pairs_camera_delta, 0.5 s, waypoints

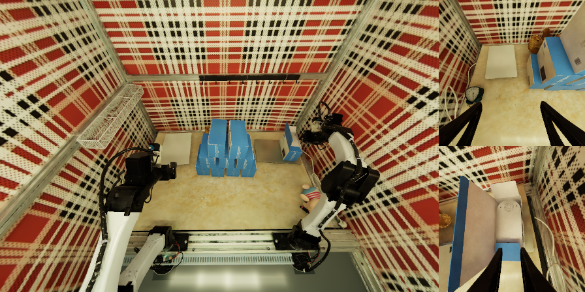R 511 -42 805, -3 5 100, 98 22 2, 30. L -245 85 597, 1 -22 98, 100 0 -1, 92. Camera 799, -1 -63 -77

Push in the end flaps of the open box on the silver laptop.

R: position x=-6 y=-9 z=+16 rotation rx=+4.8 ry=-2.3 rz=+2.5 grip=+1 | L: position x=+0 y=+0 z=+0 rotation rx=-0.1 ry=-0.3 rz=-0.4 grip=+1
